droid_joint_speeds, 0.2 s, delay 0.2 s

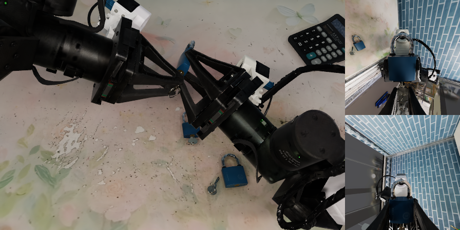R joints 53 71 22 70 5 106, 233 -22 312, 64 69 34, 0 44 -90, 37. L joints -38 74 76 -41 46 -59, 196 1 324, -2 -89 -45, -1 -45 89, 19. Camera -117 -12 716, 56 2 -83, 2 -100 -1

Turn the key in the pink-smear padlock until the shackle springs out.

[0.20, -0.04, -0.10, 0.17, 0.19, -0.12, 1.00, 0.12, 0.23, 0.17, -0.03, 0.15, 0.08, 0.83]
